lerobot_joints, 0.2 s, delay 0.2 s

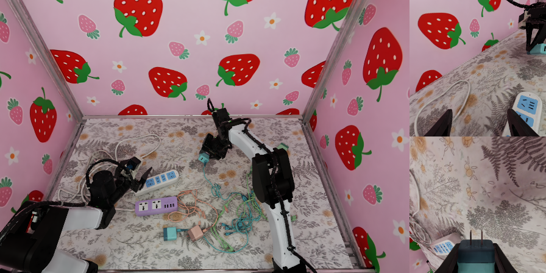R joints 20 131 111 -51 -24 43, 464 -61 75, 14 49 -86, -29 -81 -51, 39. L joints -13 88 21 55 14 23, 373 179 133, 87 -45 -19, -49 -81 -33, 66. Camera -126 -54 887, 65 0 -76, -1 -100 0
{"right_j1.pos": 20.5, "right_j2.pos": 131.2, "right_j3.pos": 111.1, "right_j4.pos": -50.7, "right_j5.pos": -23.7, "right_j6.pos": 43.1, "right_grip.pos": 41, "left_j1.pos": -13.1, "left_j2.pos": 87.9, "left_j3.pos": 21.1, "left_j4.pos": 55.1, "left_j5.pos": 14.3, "left_j6.pos": 22.8, "left_grip.pos": 69}

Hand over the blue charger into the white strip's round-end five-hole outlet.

{"right_j1.pos": 17.4, "right_j2.pos": 122.5, "right_j3.pos": 97.0, "right_j4.pos": -37.0, "right_j5.pos": -42.2, "right_j6.pos": 53.4, "right_grip.pos": 0, "left_j1.pos": -17.6, "left_j2.pos": 95.0, "left_j3.pos": 24.1, "left_j4.pos": 64.2, "left_j5.pos": 25.6, "left_j6.pos": 36.5, "left_grip.pos": 69}
